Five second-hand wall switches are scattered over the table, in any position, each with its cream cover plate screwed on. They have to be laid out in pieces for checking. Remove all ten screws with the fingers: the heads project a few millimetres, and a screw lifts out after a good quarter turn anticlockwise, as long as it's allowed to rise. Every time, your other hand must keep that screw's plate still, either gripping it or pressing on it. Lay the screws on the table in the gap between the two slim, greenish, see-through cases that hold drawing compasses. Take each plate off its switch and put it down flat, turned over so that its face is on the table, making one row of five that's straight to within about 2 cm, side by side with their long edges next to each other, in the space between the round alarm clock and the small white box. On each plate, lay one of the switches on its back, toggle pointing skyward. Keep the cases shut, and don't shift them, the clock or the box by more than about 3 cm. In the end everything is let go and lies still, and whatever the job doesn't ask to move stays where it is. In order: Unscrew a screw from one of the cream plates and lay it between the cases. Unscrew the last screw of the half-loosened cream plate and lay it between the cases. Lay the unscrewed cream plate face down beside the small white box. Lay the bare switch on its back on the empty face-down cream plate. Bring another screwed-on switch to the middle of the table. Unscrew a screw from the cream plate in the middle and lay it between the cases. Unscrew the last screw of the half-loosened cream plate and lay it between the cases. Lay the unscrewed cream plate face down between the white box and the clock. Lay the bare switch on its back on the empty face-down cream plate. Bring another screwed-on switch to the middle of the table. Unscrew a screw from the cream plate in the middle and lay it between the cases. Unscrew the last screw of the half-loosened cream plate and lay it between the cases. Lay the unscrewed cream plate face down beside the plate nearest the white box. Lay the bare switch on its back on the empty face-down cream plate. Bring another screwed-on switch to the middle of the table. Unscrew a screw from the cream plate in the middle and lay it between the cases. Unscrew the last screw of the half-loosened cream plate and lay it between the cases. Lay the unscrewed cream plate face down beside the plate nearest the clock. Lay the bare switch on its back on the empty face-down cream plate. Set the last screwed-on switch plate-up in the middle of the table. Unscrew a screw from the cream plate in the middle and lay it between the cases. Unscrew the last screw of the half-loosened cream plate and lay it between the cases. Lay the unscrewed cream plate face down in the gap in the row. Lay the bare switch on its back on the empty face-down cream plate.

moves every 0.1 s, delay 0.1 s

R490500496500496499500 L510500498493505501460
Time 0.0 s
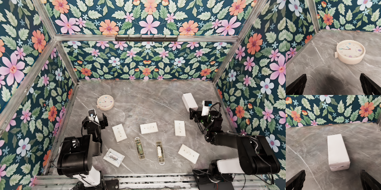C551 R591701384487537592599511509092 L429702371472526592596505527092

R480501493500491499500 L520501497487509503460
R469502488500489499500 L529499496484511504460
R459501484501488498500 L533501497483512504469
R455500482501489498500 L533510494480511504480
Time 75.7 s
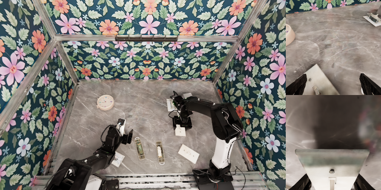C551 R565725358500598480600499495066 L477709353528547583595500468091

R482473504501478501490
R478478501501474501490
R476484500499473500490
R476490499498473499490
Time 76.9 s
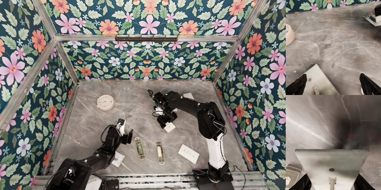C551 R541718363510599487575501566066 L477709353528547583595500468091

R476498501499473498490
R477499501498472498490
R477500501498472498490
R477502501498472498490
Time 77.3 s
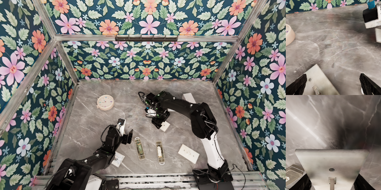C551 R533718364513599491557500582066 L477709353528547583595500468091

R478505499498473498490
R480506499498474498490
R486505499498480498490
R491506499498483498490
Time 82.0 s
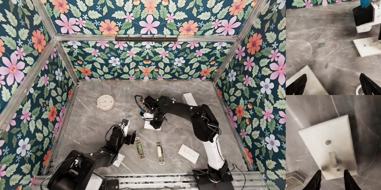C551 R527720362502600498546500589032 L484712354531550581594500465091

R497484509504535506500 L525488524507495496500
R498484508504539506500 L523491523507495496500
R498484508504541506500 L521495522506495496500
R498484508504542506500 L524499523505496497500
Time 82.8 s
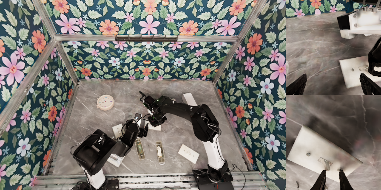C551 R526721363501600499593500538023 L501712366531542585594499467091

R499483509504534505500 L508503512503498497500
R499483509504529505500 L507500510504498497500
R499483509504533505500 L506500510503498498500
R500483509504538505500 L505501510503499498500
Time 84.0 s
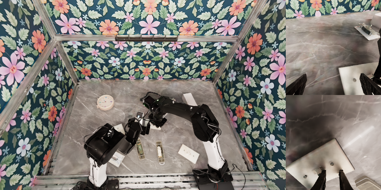C551 R526720362501600497572498430022 L503715371530539587595497468091

R499483512506520505500 L502501502
R499483511506512504500
R499483511506508504500
R499483511506506504500
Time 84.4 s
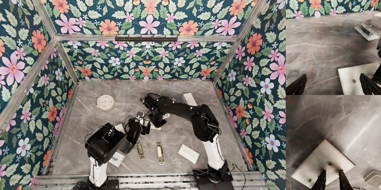C551 R525720362500600498556498417022 L504715372531538587595497468091

R500484510506504504500
R501488508504502502500
R502495504
R503502500
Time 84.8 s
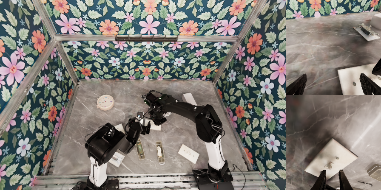C551 R525715365495600503552505415022 L504715372531538587595497468092

R502504499
R502504499
R502504499
R501504498
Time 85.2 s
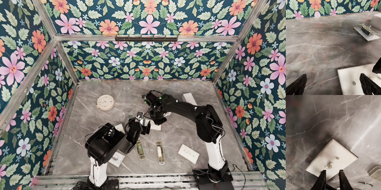C551 R525715365496600503552505415022 L504715372531538587595497468092

R501504498
R501503499
R501503499
R500503499
R499503500
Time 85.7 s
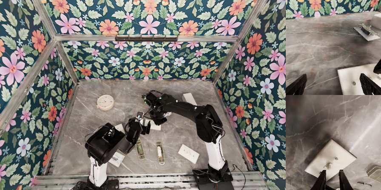C551 R525715365496600503552504415022 L504715372531538587595497468092

R499502500
hold
hold
R499498501
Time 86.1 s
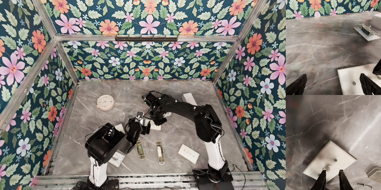C551 R526716365497600502552503415022 L504715372531538587595497468092

hold
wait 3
R503503500 L504501501
R505506500499499499500 L508500502
R505510499 L506504501498499501500
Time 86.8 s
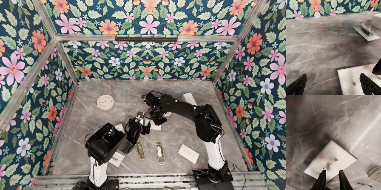C551 R525716365497600502553504415022 L505715372531538587595497468092

R506515498497499498500 L502508498496499502500
R506518497497500497500 L496514495494498504500
R505520496496500496500 L493517493493498505500
R505519496496500497500 L493518493493498506500
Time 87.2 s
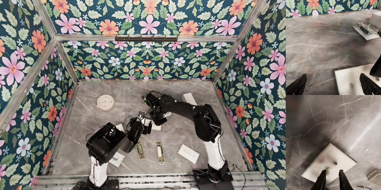C551 R526718365499600501553501415022 L506716372531541586594497467092

R504517496497500497500 L493519492492498506500
R504512496498500498500 L492519491492498506500
R503509497 L492520491492498506500
R503507497 L493514493494498505500
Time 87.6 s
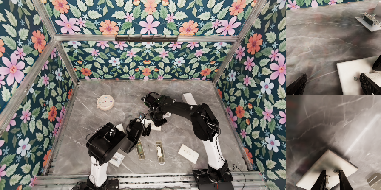C551 R527721365501600499553499416022 L505720370529547583595499467092

R503507496 L493514493495499505500
R503507496 L493514493495499505500
R503507496 L493514493495499505500
R503507496 L493514493495499505500
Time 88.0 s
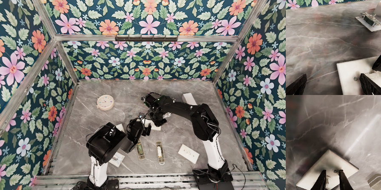C551 R527722365501600500553500415022 L505720371529547583595499468092

R503506495 L493513493495499505500
R503506495 L493513493495499505500
R503506495 L493513493495499505500
R503506495497500499486 L494511494496499504500
R503506495497500499486 L494511494496499504500
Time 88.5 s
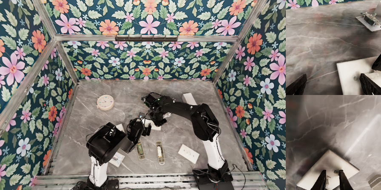C551 R527722365500600500553500415017 L505720370528547583595499468092

R503506494497500498484 L494511494496499504500
R502506496498500499493 L495511494496500504500
R501503497 L495511494496500504500
R500500498500500500500 L495511494496500504500
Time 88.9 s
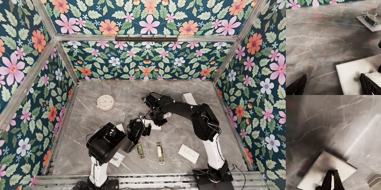C551 R527722365501600499553499415005 L505720370528547584595499469092

R500500498500477500500 L495511494496500504500
R500500498500455500496 L495511494496500504500
R500499498500436500497 L495511494496500504500
R500499498500427500497 L495511494496500504500
R500499498500422501497 L495511494496500504500
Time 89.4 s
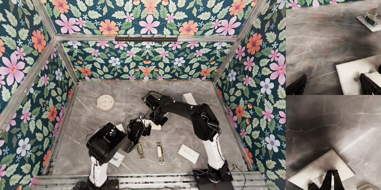C551 R528722365501600499581499441005 L505720370528547584595499469092

R499498498500420501497 L495511494496500504500
R499498499500419501496 L495511494496500504500
R499497499500419501497 L495511494496500503500
R499497499500418501497 L495511494496501503500
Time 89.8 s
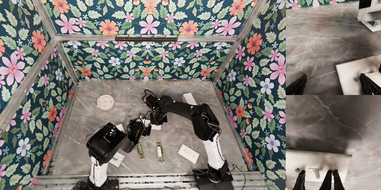C551 R528722365501600499597499522005 L505720370527547584595499469092

R499497499500418501497 L495511494496501503500
R499497499500440501497 L495511494496501504500
R498498499499462501497 L496511494496501504500
R498494499499480501497 L496511494496501503500
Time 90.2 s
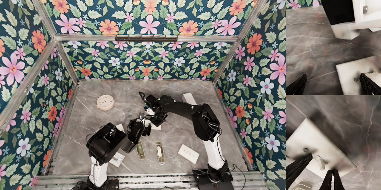C551 R528721365501600500569500573005 L505720370527547584595499469092

R498490499499490500497 L495511494496501504500
R498484500499495500497 L495511494496501504500
R497479500 L495511494496501504500
R497478500 L495511494496501503500
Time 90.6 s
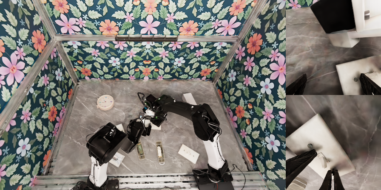C551 R528720365502600499559500581005 L505720370527547584595499469092

R497479500 L495511494496501503500
R496483500 L496511494496501503500
R497486500 L496511494496501503500
R496487501 L498506496498501502500
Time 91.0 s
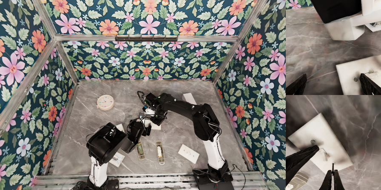C551 R528717365502600498559500581005 L505720370527547584595499469092

R496488501 L499501498500501501500
R496488501 L500498499501501499500
R495488502502500503496 L500495501502501499500
R494490503502500503496 L501493502504501498500
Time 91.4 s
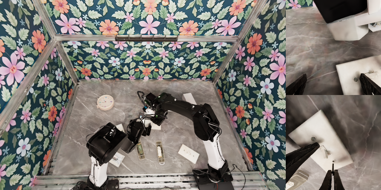C551 R529717364503600497559500581005 L505720370527547584595499469092

R495492502502500503496 L502491503504501497500
R495492502502500503496 L503489503505501497500
R496494501501500503496 L504486505506501496500
R496494501 L504486504506501496500
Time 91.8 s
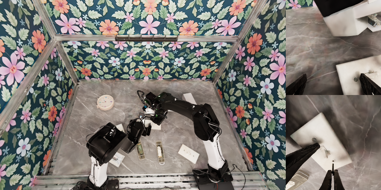C551 R528716365503600498559500581005 L505720370527547584595499469092

R497494501 L503486505506501496500
R497494502 L503487505506501496500
R498495502 L503487505506501496500
R498497502 L504487504506501496500
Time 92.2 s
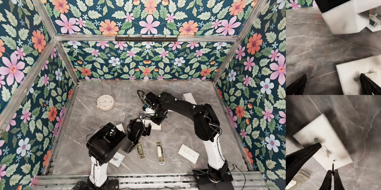C551 R528715365501600498559501581005 L505720370527547584595499469092

L504487504506501496500
L505487505506501496500
L505487505505501496500
L505487505505500496500
